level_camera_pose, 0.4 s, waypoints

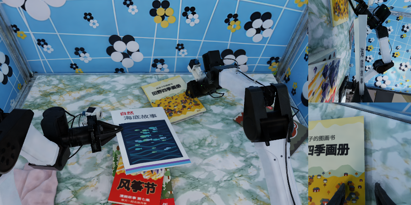R 163 693 707, -32 82 48, 91 12 40, 45. L -107 593 438, 96 8 27, 4 -99 15, 3. Camera 716, 0 73 68, 100 0 0
R541673427468582548591512540045 L473648360596508527504401515003

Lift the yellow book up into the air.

R539674425469582548591511540045 L470645346598505520505400504000
